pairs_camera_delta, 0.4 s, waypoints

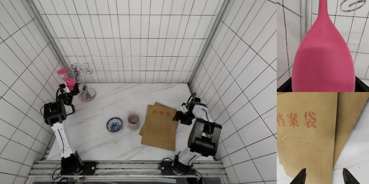R 289 210 893, -32 46 83, 92 36 15, 60. L -569 -59 1039, -10 -86 50, 99 -12 -2, 82. Camera 899, 0 -64 -77

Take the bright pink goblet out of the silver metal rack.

R: position x=+0 y=+0 z=+0 rotation rx=-0.1 ry=+0.0 rz=-0.1 grip=+1 | L: position x=-1 y=-13 z=-10 rotation rx=+2.6 ry=-0.9 rz=+0.7 grip=-41
